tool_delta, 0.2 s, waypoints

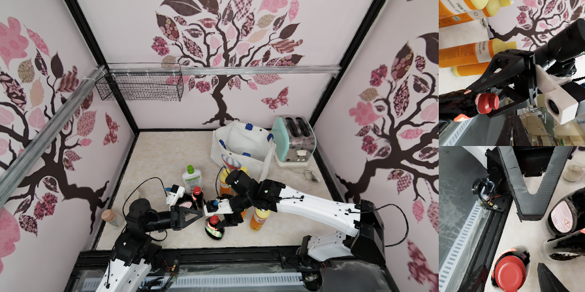R -12 666 214, -71 67 -23, -30 1 95, 57. L -70 619 210, 98 9 18, 12 -98 -15, 0. Camera 856, 0 76 64, 100 0 0

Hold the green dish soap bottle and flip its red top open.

R495501507499498501499 L500500500500500500500
